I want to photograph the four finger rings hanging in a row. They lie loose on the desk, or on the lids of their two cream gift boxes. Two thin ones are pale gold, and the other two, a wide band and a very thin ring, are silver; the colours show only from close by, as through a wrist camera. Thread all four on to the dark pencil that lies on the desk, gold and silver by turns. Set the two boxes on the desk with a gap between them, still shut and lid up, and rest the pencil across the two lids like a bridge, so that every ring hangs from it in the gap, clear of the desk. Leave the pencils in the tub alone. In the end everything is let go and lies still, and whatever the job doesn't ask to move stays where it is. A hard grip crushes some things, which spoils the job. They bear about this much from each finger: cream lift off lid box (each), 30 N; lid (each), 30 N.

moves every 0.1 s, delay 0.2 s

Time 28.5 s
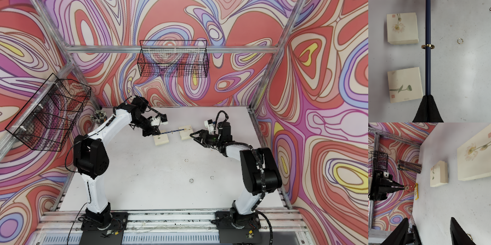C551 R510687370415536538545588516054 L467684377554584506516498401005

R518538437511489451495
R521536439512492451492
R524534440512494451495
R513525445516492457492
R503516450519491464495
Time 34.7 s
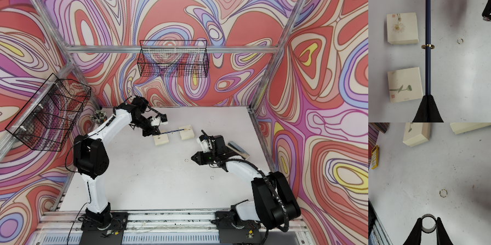C551 R510699346432566532573557537020 L467684377554584506516498401005

R501437568490509546490
R505445567491509542490
R509451567493510538490
R493466544494506530490
R477477521496502523490
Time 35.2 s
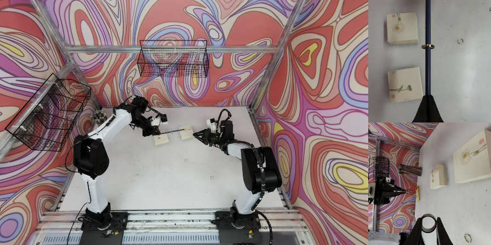C551 R513685378414530541535593506020 L467684377554584506516498401005

R469482500499498515490
R468486491501496509490
R482490493502498505490
R494493499502500503490
R500495502
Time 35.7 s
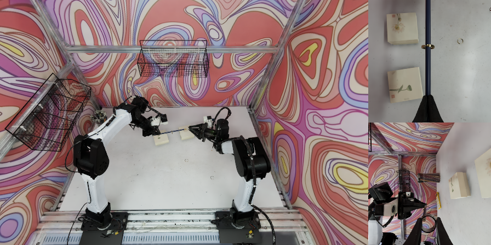C551 R506681384410513541513599497020 L467684377554584506516498401005

R501497501
hold
hold
hold
hold
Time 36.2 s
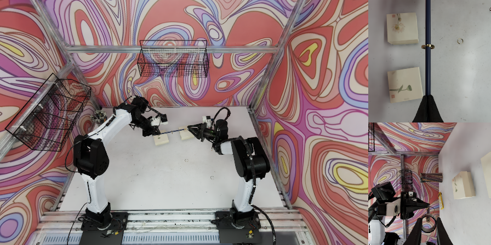C551 R505680384410511542511599497020 L467684377554584506516498401005

hold
hold
hold
hold
R495500497500498499490
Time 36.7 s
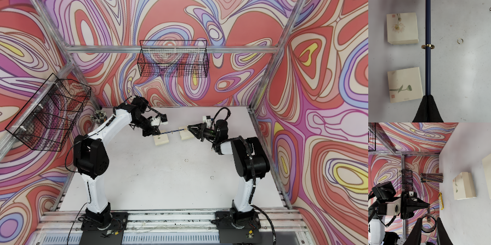C551 R505680384410511542511599498020 L467684377554584506516498401005

R491500495500497499490
R489500494500496499490
R489500495500497499490
R490500495
R491500496500497499490
R490500495500497499490
R489500494500497500490
R490500495
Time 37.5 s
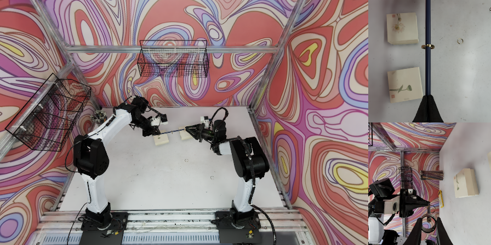C551 R502680382409511540511599499020 L467684377554584506516498401005

R493500496
R496500498
R497499499
R497499499
R497499499
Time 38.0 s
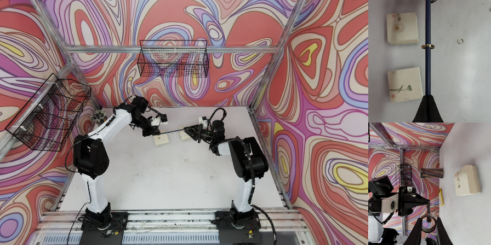C551 R500680381408511538511599499020 L467684377554584506516498401005

R497499499
R498499499
hold
hold
hold
R496500502
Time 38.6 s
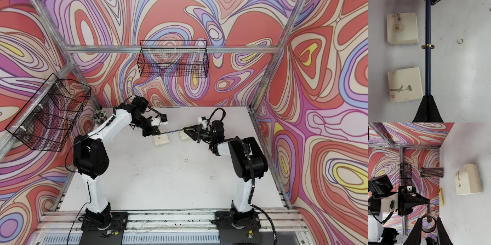C551 R499680380408511537511599499020 L467684377554584506516498401005

R492501503
R490501507500503500490
R489499511501505500490
R476498505502503500490
R462499497502499500490
R466498496501498501504
R479497499
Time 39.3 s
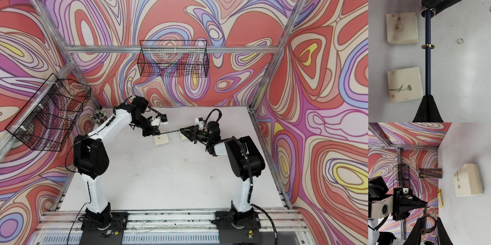C551 R493682380408512538512599498020 L466684377553584506516497401005

R495497505501502501519
R501497506501502500519
R502496507501502500538
R502496506501502501526
R501496503501499501514
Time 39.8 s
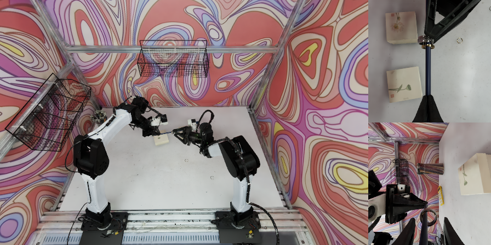C551 R485683378407512535512599499044 L466684376553584506516497401005

R500496499501497500500
R512497496500495500500
R525498494500493499500
R553515498498497492500
R574531501498501485500
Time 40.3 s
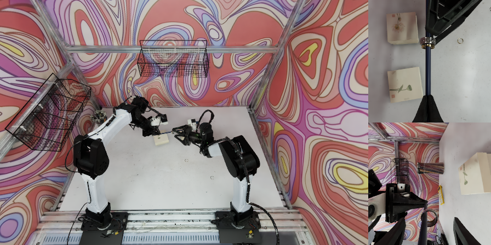C551 R486683378407512534512599498063 L466684377553584506516498401005

R564527490504499475495
R543516480511495468495
R516508469515489463492
R504507469518487460494
R502515470517488457491
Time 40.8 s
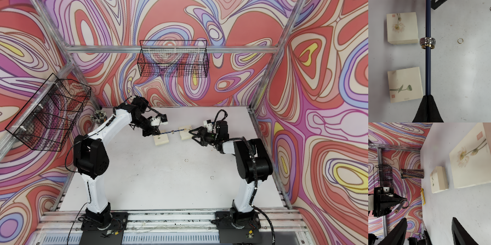C551 R508691379413532538535594500058 L466684377553584507516498401005

R504522470515490455494
R507522471514491455492
R509518474515492455495
R509514477516493455492
R510511478517494455494
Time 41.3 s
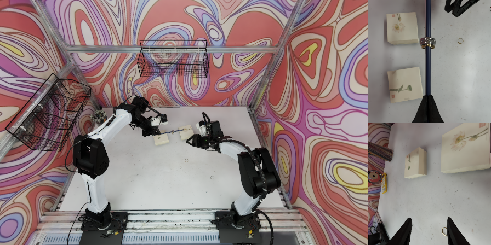C551 R506697368432564536573564524045 L466684377553584507516498401005

R503508480518493460491
R496505482519493465494
R496517482514493472494
R499530481509494477500
R509537485503497483500
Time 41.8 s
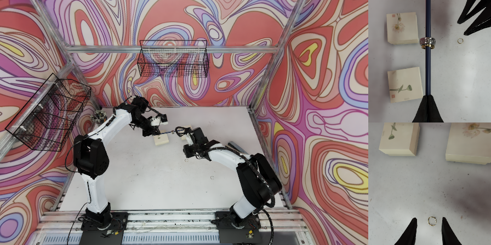C551 R500702359461581544588518545033 L466684377553584507516498401005

R513537490500499487500
R511523495500500492500
R506509499501500495500
R503502500502499497500
R502502498
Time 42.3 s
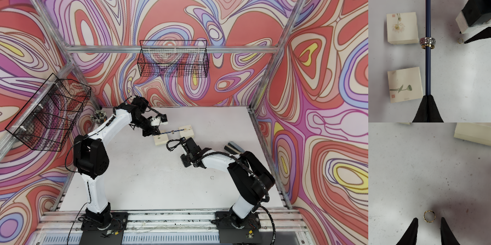C551 R501713353474585545587501549031 L466684377553584507516498401005

R503502498
R503503497
R503503497
R503503497
R502502497
